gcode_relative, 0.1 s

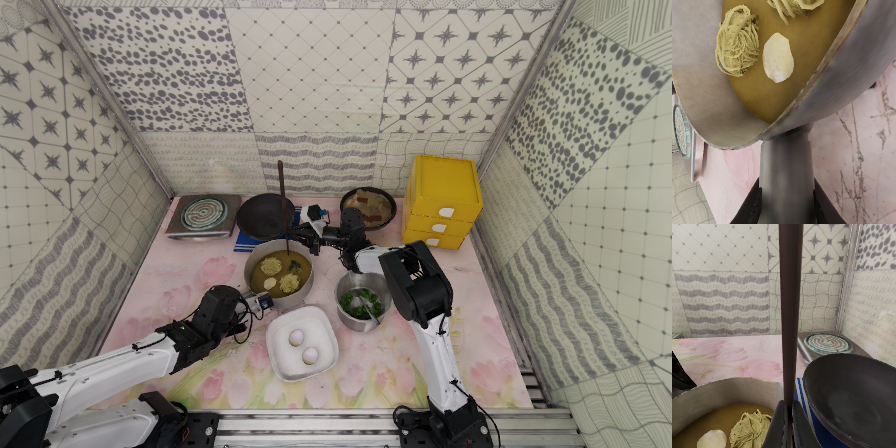R 446 66 158, 11 99 2, 99 -11 2, 6. L 281 203 57, 72 -1 -70, -66 -33 -67, 30. Camera -46 -58 800, 63 -1 -78, 0 -100 1

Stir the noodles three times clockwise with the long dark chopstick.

T1 G91 G1 X-9.9 Y-11.2 Z0.4 A-0.5 B1.3 C-0.7 S0.0
T2 G91 G1 X0.0 Y0.0 Z0.0 A0.0 B0.0 C0.0 S0.0
